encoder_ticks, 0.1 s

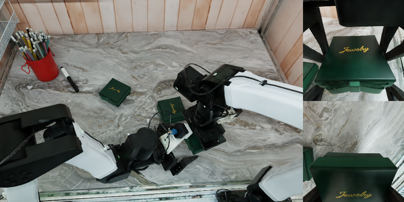R joints 39 82 57 -65 1 108, 181 -163 97, -1 0 -100, -94 -35 1, 84. L joints -68 110 35 55 0 0, 167 -124 72, 33 -88 -34, -94 -35 0, 93. Camera -110 1 719, 56 -4 -83, -6 -100 1
2487,2980,2695,1309,2057,3280,84,1273,3304,2451,2670,2052,2049,93

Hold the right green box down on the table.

2487,2980,2695,1309,2057,3280,80,1274,3316,2460,2659,2053,2050,93
